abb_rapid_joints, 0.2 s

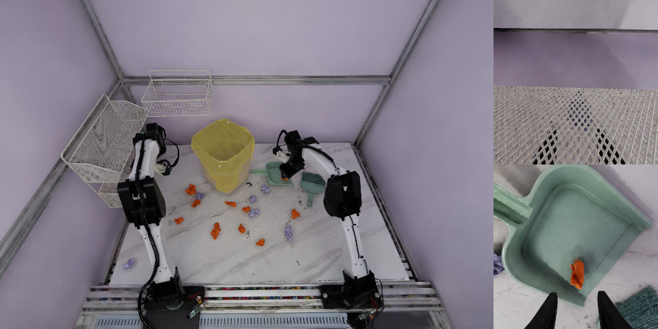R joints 16 139 126 -65 -6 -23, 496 -137 59, 17 14 -98, 64 -77 0, 38. L joints 11 127 120 -69 -45 108, 447 515 174, 4 72 -69, -100 3 -2, 34. Camera -127 61 904, 63 -1 -78, -1 -100 0
T_ROB_R: MoveAbsJ [16.5,139.2,126.1,-65.4,-5.7,-22.9], vmax, fine, tool0;
T_ROB_R: g_MoveTo 38.3;
T_ROB_L: MoveAbsJ [11.3,127.0,120.2,-69.0,-45.0,108.4], vmax, fine, tool0;
T_ROB_L: g_MoveTo 34.4;

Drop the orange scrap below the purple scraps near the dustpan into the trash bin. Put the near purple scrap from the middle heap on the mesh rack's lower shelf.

T_ROB_R: MoveAbsJ [16.8,141.2,125.0,-62.5,-5.7,-22.0], vmax, fine, tool0;
T_ROB_L: g_MoveTo 34.7;
